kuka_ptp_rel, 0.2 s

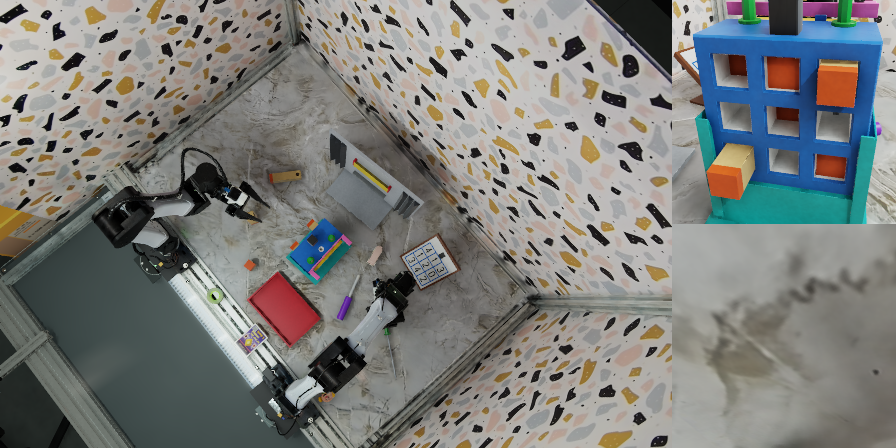R joints 5 126 90 -69 20 -52, 356 -330 19, -18 -36 -92, 87 -50 2, 11. L joints 1 86 21 56 71 7, 288 152 173, 35 -94 -4, -94 -35 0, 43. Camera 289 -169 1508, 10 12 -99, 76 -65 0

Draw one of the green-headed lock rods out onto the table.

R: PTP_REL {A1 0.03, A2 -0.20, A3 -0.31, A4 0.34, A5 0.00, A6 0.13}
R: GRIP(0.0)
L: GRIP(44.0)
